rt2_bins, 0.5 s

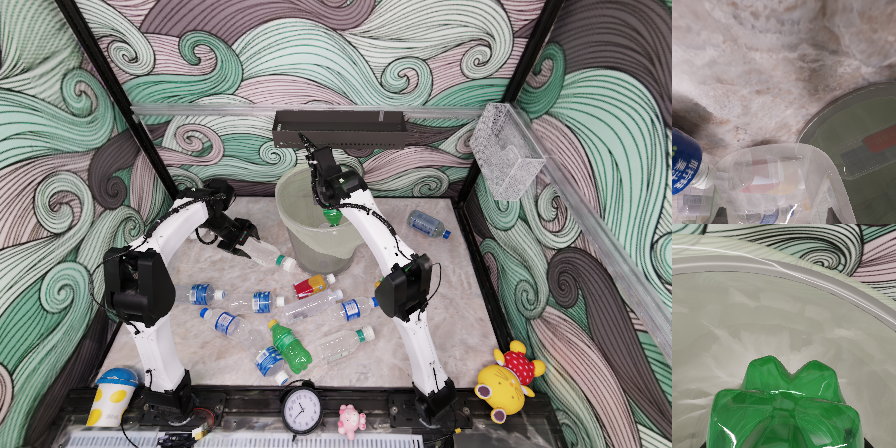R 517 -53 267, 73 3 -69, 11 -99 8, 60. L 396 180 142, 6 -43 -90, 88 -40 25, 53. Camera -127 -71 879, 64 0 -76, 1 -100 0

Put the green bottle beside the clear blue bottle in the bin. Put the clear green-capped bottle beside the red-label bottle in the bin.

0 121 119 74 118 157 94 114 128 128 128 128 128 128 129
